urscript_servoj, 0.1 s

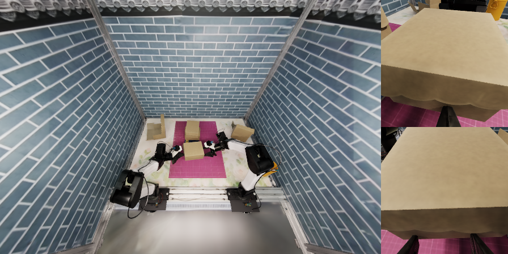R joints 19 102 56 -22 -64 -65, 276 -52 101, -13 90 -41, 99 13 -2, 55. L joints -13 72 21 14 54 29, 246 115 109, 30 -89 -35, -94 -33 3, 2. Camera -123 62 884, 64 -1 -76, 0 -100 1
servoj([0.3313, 1.7790, 0.9738, -0.3911, -1.1133, -1.1349]) # right
rq_move(106) # right
servoj([-0.2205, 1.2628, 0.3733, 0.2463, 0.9343, 0.5080]) # left
rq_move(250) # left

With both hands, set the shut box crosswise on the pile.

servoj([0.3300, 1.6288, 0.9809, -0.2246, -1.1286, -0.8199]) # right
rq_move(104) # right
servoj([-0.2413, 1.1921, 0.4924, 0.2939, 0.8324, 0.3003]) # left
rq_move(252) # left
